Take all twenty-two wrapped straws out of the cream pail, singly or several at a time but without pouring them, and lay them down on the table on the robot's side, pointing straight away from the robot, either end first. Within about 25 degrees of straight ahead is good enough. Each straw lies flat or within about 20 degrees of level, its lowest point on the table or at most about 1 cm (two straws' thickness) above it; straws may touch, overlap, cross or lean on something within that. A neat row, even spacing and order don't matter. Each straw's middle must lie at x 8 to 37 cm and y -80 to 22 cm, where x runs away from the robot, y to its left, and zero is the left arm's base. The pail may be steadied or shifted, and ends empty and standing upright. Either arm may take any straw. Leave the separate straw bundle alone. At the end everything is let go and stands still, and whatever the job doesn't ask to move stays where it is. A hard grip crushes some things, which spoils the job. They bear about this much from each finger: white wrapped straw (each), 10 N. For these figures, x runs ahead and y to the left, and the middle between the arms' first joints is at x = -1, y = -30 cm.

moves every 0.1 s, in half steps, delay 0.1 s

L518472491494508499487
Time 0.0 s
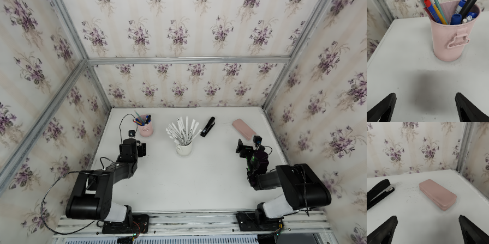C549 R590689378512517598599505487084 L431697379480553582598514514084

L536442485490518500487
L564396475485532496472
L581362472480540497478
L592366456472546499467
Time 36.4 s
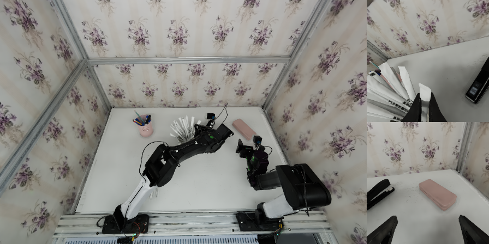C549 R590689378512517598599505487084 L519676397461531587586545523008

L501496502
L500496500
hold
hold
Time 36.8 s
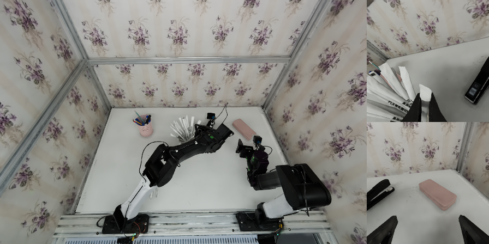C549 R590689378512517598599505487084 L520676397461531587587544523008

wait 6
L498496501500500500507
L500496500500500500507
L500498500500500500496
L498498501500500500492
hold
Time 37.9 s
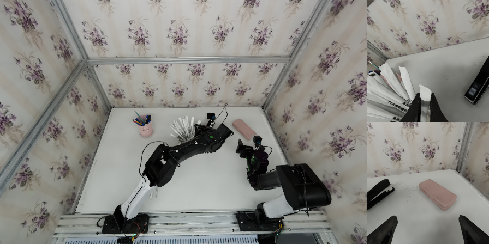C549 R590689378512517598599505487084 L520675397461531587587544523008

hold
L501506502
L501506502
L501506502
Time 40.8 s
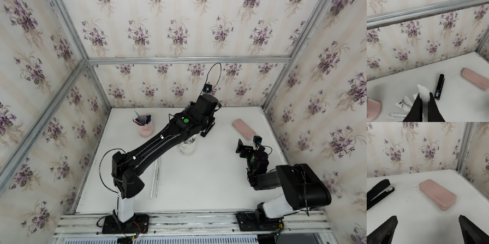C549 R590689378512517598599505487084 L525629388520541589596510473006

L398562397449530515500
L372566409451530514500
L371574414451530514500
L380584413452536516500
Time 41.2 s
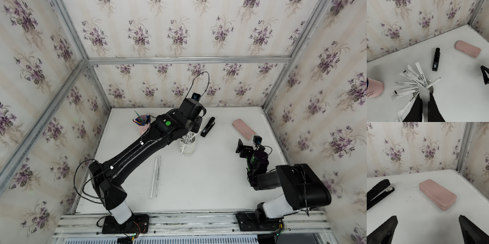C549 R590689378512517598599505487084 L509637374527562573592506461006

L407576419458536514500
L428566427462536513500
L465542446477530510500
L488526461488524507500
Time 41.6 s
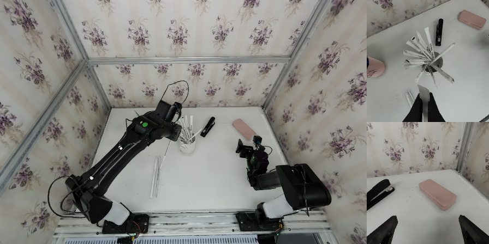C549 R590689378512517598599505487084 L492647366530577556588500452006

L501514472494518505500
L502508479498514504500
L500504483501512504500
L499502486501512504500
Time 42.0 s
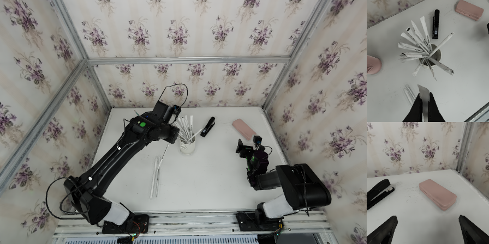C549 R590689378512517598599505487084 L491649363532580551585498448006

L499500488501508504500
L500500493502506503500
hold
hold
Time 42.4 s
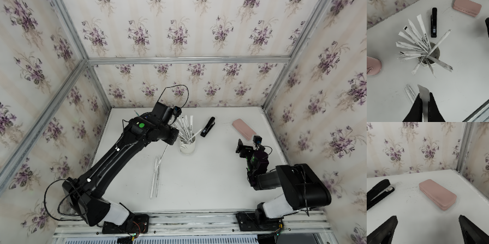C549 R590689378512517598599505487084 L491649362533580550583500445006

hold
hold
hold
L486528501491490502500
L469556498485482504500
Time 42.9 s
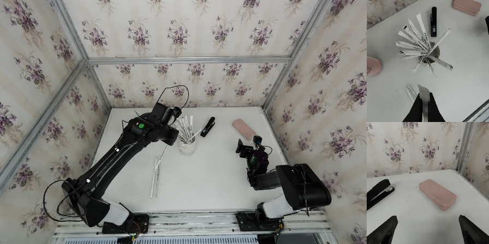C549 R590689378512517598599505487084 L490649361533581549583501444006

L445594496475472506500
L429612498469462508500
L420620503468456507500
L420622503468454507500
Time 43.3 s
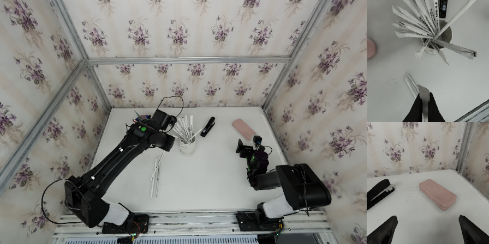C549 R590689378512517598599505487084 L482665359523589540588498453006

L420628503466452508500
L421632504464452509500
L421636504463452510500
L420638503464452512500
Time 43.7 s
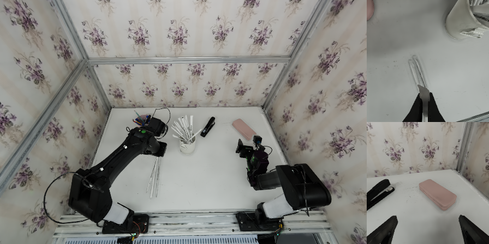C549 R590689378512517598599505487084 L469685357511596526597496475006

L427632502468458511500
L435628503473462510500
L456606508483472508500
L472586509489480506500
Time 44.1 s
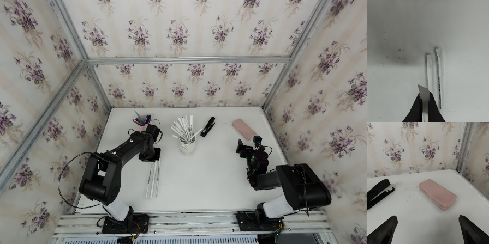C549 R590689378512517598599505487084 L459706357502600509600498494006

L484550509496488505512
L489526508498490504512
L488514504498492504508
L486514498495492504500
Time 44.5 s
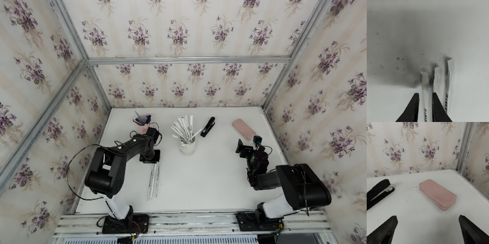C549 R590689378512517598599505487084 L458712359502600509600498498017

L485514494494492505500
L486514491494492505500
L487512492494494505500
L491510492495496504500
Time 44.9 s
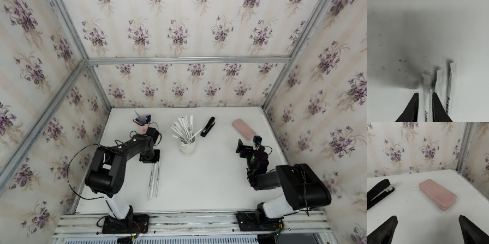C549 R590689378512517598599505487084 L457713359501600509600499500017

L494506492
L497502492
L499502496
hold
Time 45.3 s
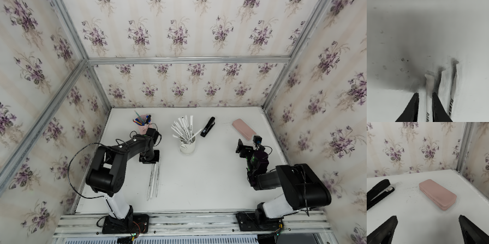C549 R590689378512517598599505487084 L456714359500600508600500501017

hold
L500478497
L502456499500502500500
L509432506509510496500
L520408520523518490500
L533404528540530483500
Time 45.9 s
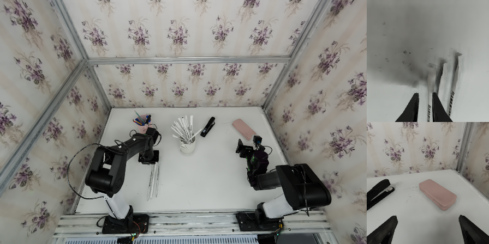C549 R590689378512517598599505487084 L456711357499600506600501501017

L547408533549542479500
L557422533554550475500
L562432533558556474500
L570434540561560472505
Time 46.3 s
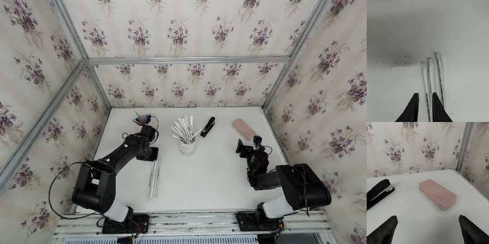C549 R590689378512517598599505487084 L459700359508597524599495486017

L575426547566562471505
L578418551570564470500
L578412551573564471500
L579406549574564469500
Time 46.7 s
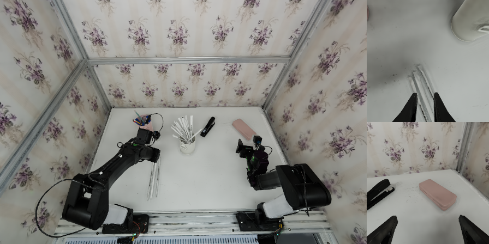C549 R590689378512517598599505487084 L466695361528587541591490459022

L576402548576564468500
L575396547578564467500
L575392544580564467500
L576388538580564467506
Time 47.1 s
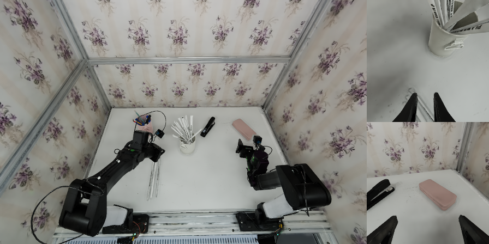C549 R590689378512517598599505487084 L474689366550569551576492436022

L575388534582564469506
L566400528572556473500
L557412520565550477500
L541426512551538482500
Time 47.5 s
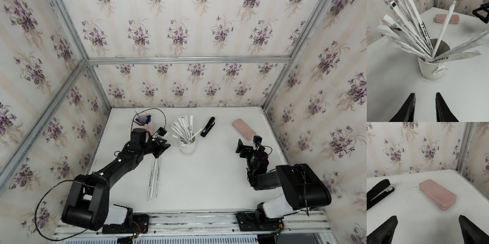C549 R590689378512517598599505487084 L482680371571547553559503419027

L529438506540526487500
L520450500528518491500
L516458498522514493500
L513464498521512494500
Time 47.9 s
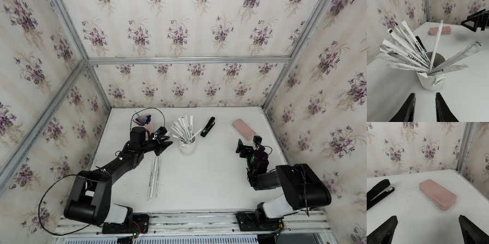C549 R590689378512517598599505487084 L485676372577538551552509415027

L512466499519512496500
L510470500518508497500
L506478501512506499500
L503484500507502500500
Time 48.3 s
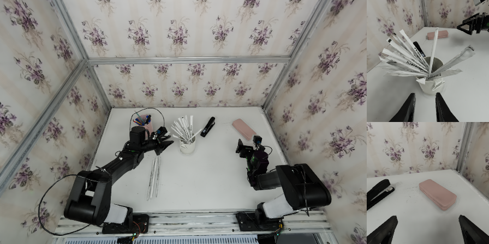C549 R590689378512517598599505487084 L486673372580533550548514413027

L503490500
L501492502
L500492500
L500492500
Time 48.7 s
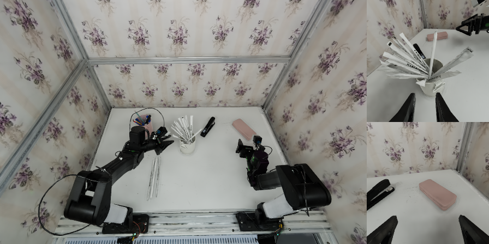C549 R590689378512517598599505487084 L486672372581532550547515413027

L500494500
hold
hold
hold
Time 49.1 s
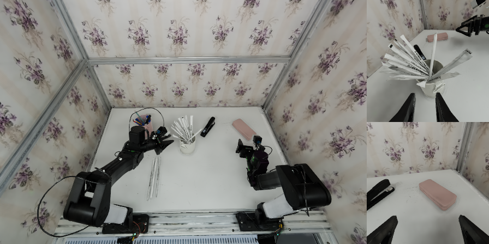C549 R590689378512517598599505487084 L486671372581532550547516413027

hold
hold
hold
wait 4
L510502510
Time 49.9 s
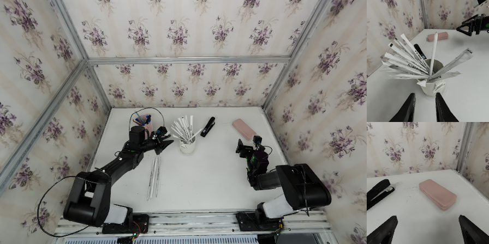C549 R590689378512517598599505487084 L486672372580532550548516414027

L521508514
L535514524
L546524531
L544524532
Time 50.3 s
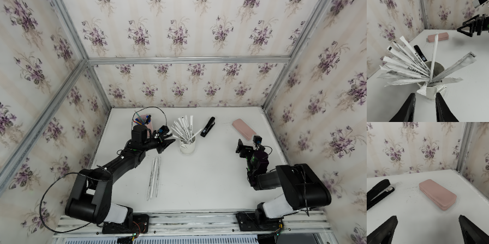C549 R590689378512517598599505487084 L489672374580533550547516413027

L538518531
L524508522502498496482
L512504516502498496482
L504502509502498496491
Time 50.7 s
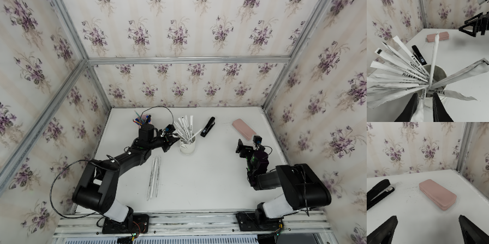C549 R590689378512517598599505487084 L495675377580533550547516413014

L503504508
L504508505
L504510505
L502510503
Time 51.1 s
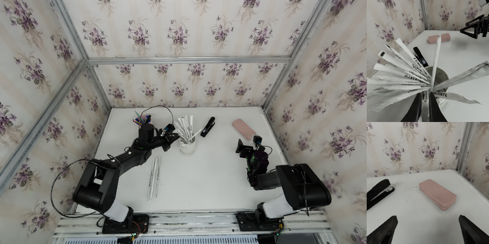C549 R590689378512517598599505487084 L495674378580531551548516414009

L503508500
L502504499
L502504496
L500506497
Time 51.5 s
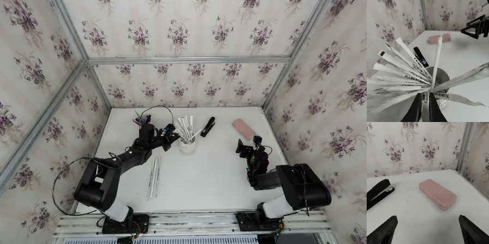C549 R590689378512517598599505487084 L495674378580531551548516414009

L500506497
L500506497
L500506497
L499506498
L499506498
L499504498
L499504498
hold
L499502498498500501507
L499502498498500501507
L499502498498500501495
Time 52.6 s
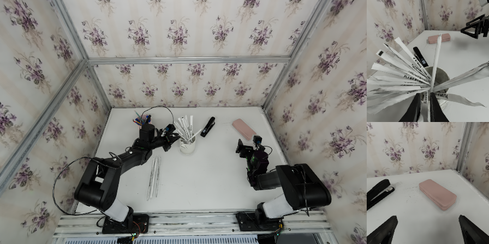C549 R590689378512517598599505487084 L495675378580531550548516414014

L499502498498500501492
hold
hold
hold
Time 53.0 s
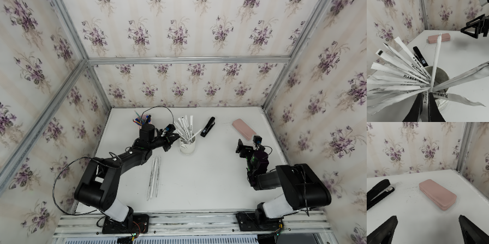C549 R590689378512517598599505487084 L495675378580531550548516414006

hold
L495486494
L490472490
L480444480500500503500
L475414474500502503500
L464382469
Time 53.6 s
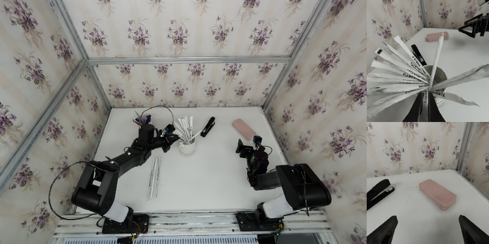C549 R590689378512517598599505487084 L494673375580535549548513413006

L460366463502502503500
L457366452
L457372445497506502500
L456378441494506502500
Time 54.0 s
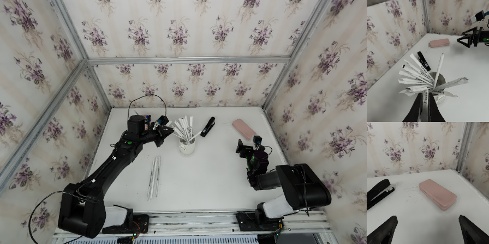C549 R590689378512517598599505487084 L487652372578534552550516415006

L456382438492506503500
L460396443485498506500
L465410449480492510500
L481454462468480517500
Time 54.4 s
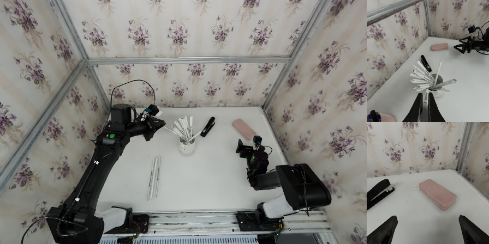C549 R590689378512517598599505487084 L480632366577537553551516415006

L493494478458468521500
L518554494448458527500
L537590502444450529500
L544606509447444532500
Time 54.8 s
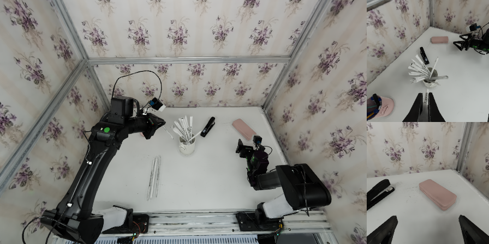C549 R590689378512517598599505487084 L483629361566554552558507419006

L542600516454440532500
L530576523466442528500
L521556524476446521500
L501524522488460511500
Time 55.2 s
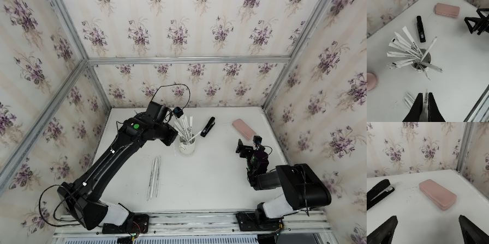C549 R590689378512517598599505487084 L493648360544578545572499431006

L493498518498472504500
L491484514504482499500
L495478514506488498500
L498480511506492498500
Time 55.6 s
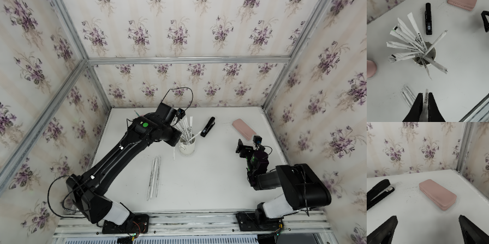C549 R590689378512517598599505487084 L493651361534582546580500440006

L501480512505496496500
L502486509505498496500
L504494505
L502500503
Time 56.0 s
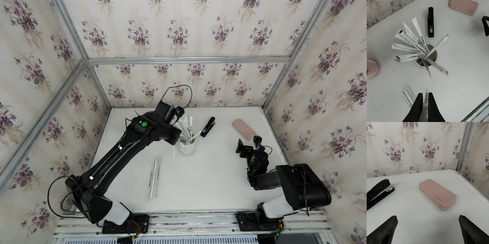C549 R590689378512517598599505487084 L493649362534581548582500442006

L501500504
L502500503
L502500503
hold
hold
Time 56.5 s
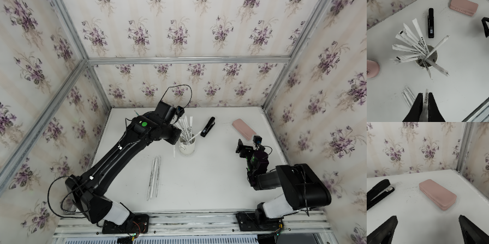C549 R590689378512517598599505487084 L493649362534580549582500442006

hold
hold
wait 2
L489518488488490504500
L476534478478482507500
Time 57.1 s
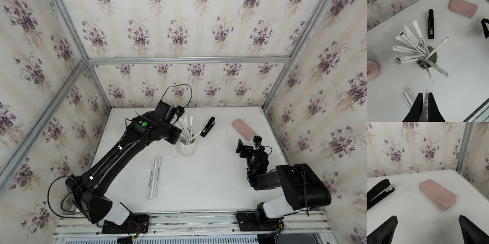C549 R590689378512517598599505487084 L493648362534580549582500443006

L457556462462468513500
L445570449452460516500
L433578440444452519500
L429582435441448521500
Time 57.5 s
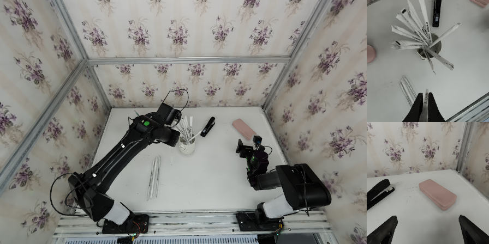C549 R590689378512517598599505487084 L490655358525588540589495454006

L424584432440446523500
L420584430438446524500
L423584430440448523500
L429582431441450521500
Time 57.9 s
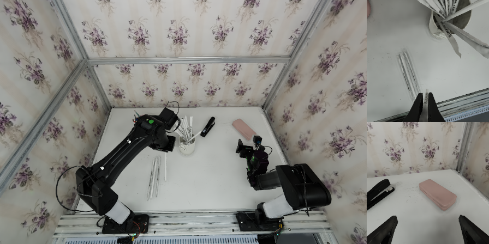C549 R590689378512517598599505487084 L481667352510598520597495478006

L446584448452460516500
L458586464461470512500
L474588495475482506500
L487588522485490504500
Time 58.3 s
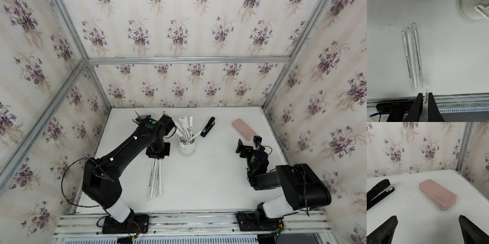C549 R590689378512517598599505487084 L473681347500600499600500497006

L496590541493494500500
L499590548
L498592541
L498592537
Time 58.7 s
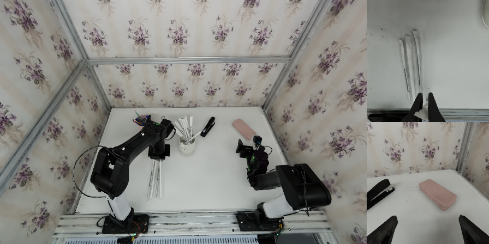C549 R590689378512517598599505487084 L472695353499600495600501502006

L499586526
L500578520
L498562511
L498550507
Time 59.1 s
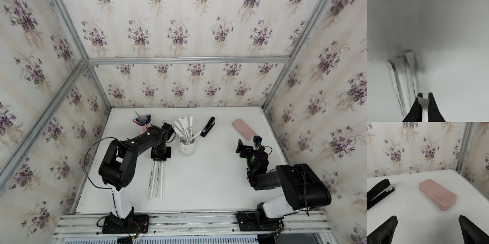C549 R590689378512517598599505487084 L472709358499600496600501502006

L496530501497502500512
L493516498496502501512
L491508492494500502507
L490506487492500503500
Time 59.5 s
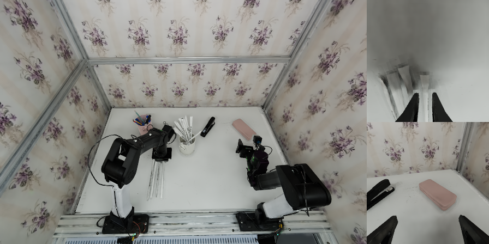C549 R590689378512517598599505487084 L473713360500600498600500501017

L491506484492500503500
L490506483491500504500
L490506483492500503500
L491504484492500503500
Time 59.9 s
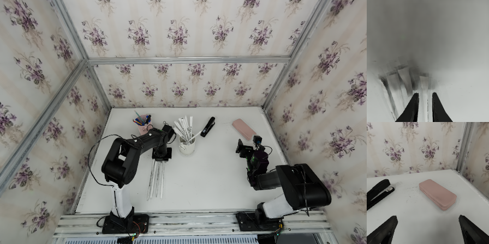C549 R590689378512517598599505487084 L473714360500600498600500502017

L492502486494500502500
L496500491
L498500494
hold
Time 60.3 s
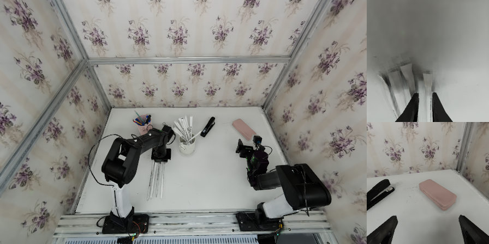C549 R590689378512517598599505487084 L472714358499600495600501502017

hold
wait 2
L501478502
L501456502
L506426505513502498500
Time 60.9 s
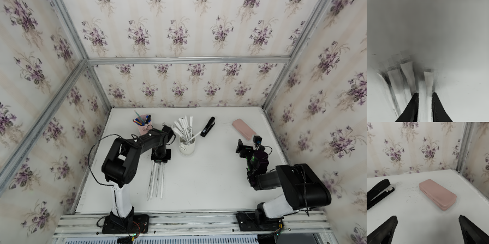C549 R590689378512517598599505487084 L471714357499600493600502502017

L512398513526504495500
L521380514548506494500
L525376516562506493500
L528386514572506493500
